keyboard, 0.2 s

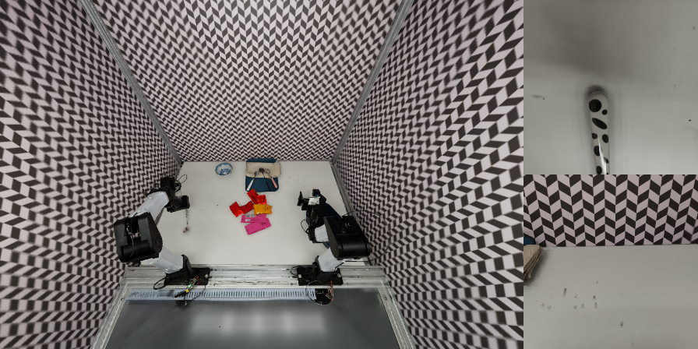R 253 767 484, 5 13 99, 100 -1 -5, 91. L -450 816 437, -7 96 28, 96 -1 26, 50. Camera 899, -1 78 63, 100 1 0

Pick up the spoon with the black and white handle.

L> s1 x1
